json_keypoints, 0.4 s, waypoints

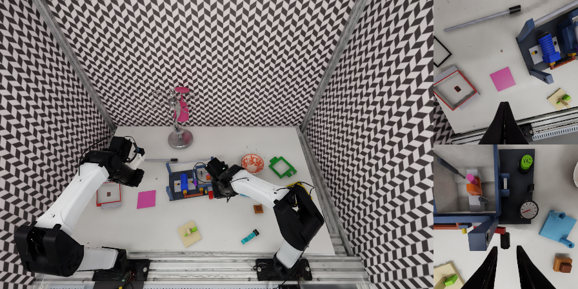R 283 -86 71, 27 5 -96, 16 -99 -1, 32. L 286 266 166, 24 -6 -97, -25 -97 0, 0. Camera -107 -60 880, 63 0 -77, 0 -100 -1
{"right": {"points": [250.6, -92.4, 186.2, 279.0, -60.8, 71.0, 287.1, -112.1, 70.6]}, "left": {"points": [257.1, 273.2, 282.6, 283.7, 255.8, 166.4, 288.7, 275.2, 166.4]}}

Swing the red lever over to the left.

{"right": {"points": [258.2, -88.5, 162.8, 285.4, -57.2, 47.1, 293.7, -109.2, 47.0]}, "left": {"points": [257.1, 273.3, 282.5, 283.7, 256.0, 166.4, 288.7, 275.4, 166.4]}}
